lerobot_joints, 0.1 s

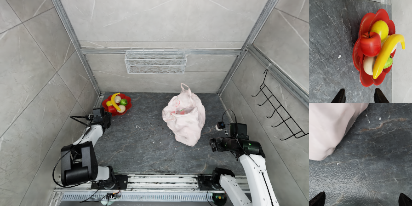R joints -9 43 44 -64 -3 -16, 180 -325 167, 45 -1 -89, 11 -99 7, 92. L joints 12 80 42 -6 2 -74, 381 381 130, 72 12 -69, 70 -13 71, 35. Camera -116 54 872, 65 0 -76, 0 -100 1
{"right_j1.pos": -9.1, "right_j2.pos": 43.0, "right_j3.pos": 44.3, "right_j4.pos": -64.2, "right_j5.pos": -3.4, "right_j6.pos": -15.7, "right_grip.pos": 99, "left_j1.pos": 12.0, "left_j2.pos": 80.3, "left_j3.pos": 42.4, "left_j4.pos": -5.5, "left_j5.pos": 1.5, "left_j6.pos": -73.9, "left_grip.pos": 37}

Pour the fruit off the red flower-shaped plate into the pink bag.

{"right_j1.pos": -18.0, "right_j2.pos": 42.7, "right_j3.pos": 41.9, "right_j4.pos": -56.0, "right_j5.pos": -11.6, "right_j6.pos": -22.2, "right_grip.pos": 100, "left_j1.pos": 12.4, "left_j2.pos": 80.0, "left_j3.pos": 43.5, "left_j4.pos": -6.3, "left_j5.pos": 2.0, "left_j6.pos": -74.0, "left_grip.pos": 37}
